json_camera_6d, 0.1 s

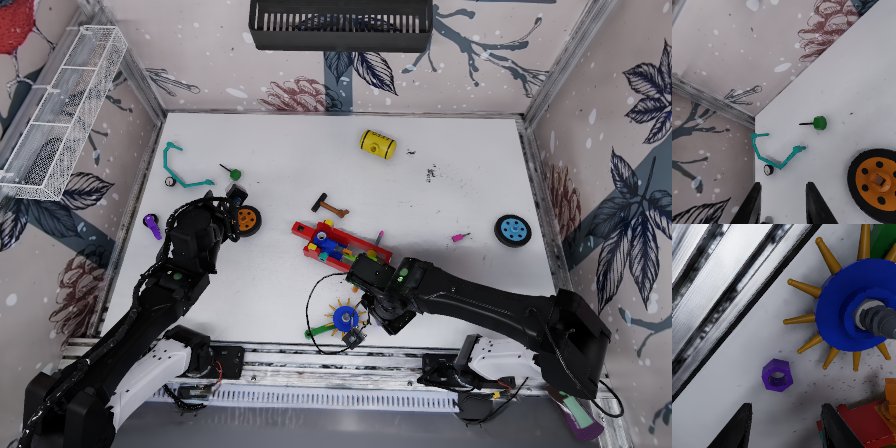R 100 203 841, -8 44 90, -66 -70 28, 46. L -269 -56 835, -9 -70 71, 70 47 54, 28. Camera 908, -1 -45 -89
{"right": {"position": [0.100, 0.203, 0.841], "rotation": [-0.750, 0.563, -0.345, -0.656, -0.701, 0.282], "gripper": 0.046}, "left": {"position": [-0.269, -0.056, 0.835], "rotation": [0.712, -0.541, -0.447, 0.697, 0.467, 0.544], "gripper": 0.028}}

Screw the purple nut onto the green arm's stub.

{"right": {"position": [0.106, 0.206, 0.845], "rotation": [-0.640, 0.676, -0.365, -0.768, -0.577, 0.278], "gripper": 0.046}, "left": {"position": [-0.269, -0.056, 0.835], "rotation": [0.712, -0.540, -0.449, 0.697, 0.466, 0.544], "gripper": 0.028}}
